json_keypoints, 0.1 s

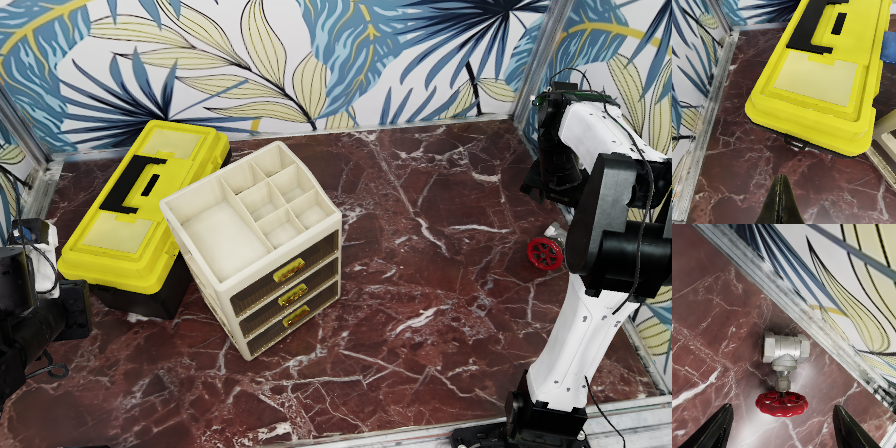R 361 -483 127, 1 -41 -91, -73 -63 27, 72. L 227 314 223, 75 10 -65, 4 -99 -11, 0. Camera -120 -7 774, 60 -8 -80, -13 -99 0
{"right": {"points": [359.2, -433.7, 236.3, 394.0, -454.2, 114.4, 327.1, -511.4, 139.2]}, "left": {"points": [136.5, 301.2, 300.7, 227.2, 303.6, 221.6, 226.4, 323.5, 223.8]}}

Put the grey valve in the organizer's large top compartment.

{"right": {"points": [359.0, -434.2, 237.3, 393.8, -454.7, 115.4, 326.7, -512.1, 140.3]}, "left": {"points": [159.3, 302.0, 304.0, 257.7, 290.6, 235.5, 257.9, 310.6, 235.5]}}
